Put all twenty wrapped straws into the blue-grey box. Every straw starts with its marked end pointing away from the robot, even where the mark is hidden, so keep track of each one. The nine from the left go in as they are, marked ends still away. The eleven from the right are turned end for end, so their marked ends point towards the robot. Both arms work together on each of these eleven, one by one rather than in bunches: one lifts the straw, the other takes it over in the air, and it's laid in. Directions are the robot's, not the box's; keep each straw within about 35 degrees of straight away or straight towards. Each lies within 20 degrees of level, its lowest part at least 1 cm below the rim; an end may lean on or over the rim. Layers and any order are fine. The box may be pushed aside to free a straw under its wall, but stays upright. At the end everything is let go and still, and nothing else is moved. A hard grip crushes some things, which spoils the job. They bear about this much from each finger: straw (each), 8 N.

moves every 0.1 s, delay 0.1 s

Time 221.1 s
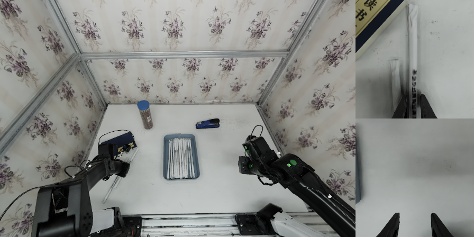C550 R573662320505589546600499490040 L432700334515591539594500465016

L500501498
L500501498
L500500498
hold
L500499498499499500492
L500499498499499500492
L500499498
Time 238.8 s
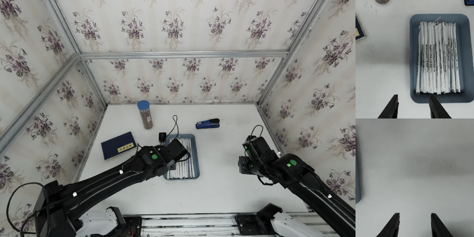C550 R573662320505589546600499490040 L485664327498585553600501503040

L496497498
L497497498
L498497499
L499497499
L499497500
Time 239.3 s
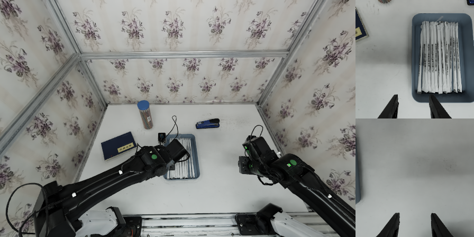C550 R573662320505589546600499490040 L484663327496585553600502504040

L500499500
hold
hold
hold
hold
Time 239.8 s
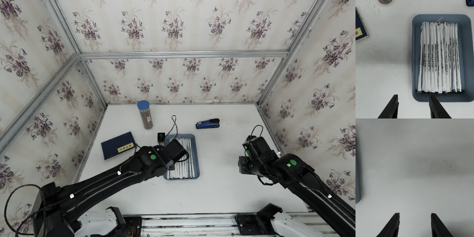C550 R573662320505589546600499490040 L484663327497584553600502504040

hold
hold
hold
hold
hold
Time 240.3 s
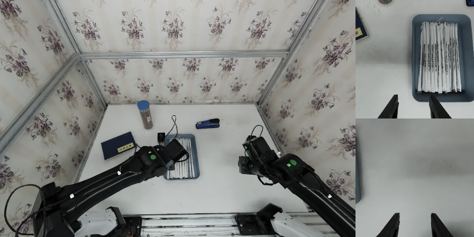C550 R573662320505589546600499490040 L484663327497584553600502504040

hold
hold
hold
hold
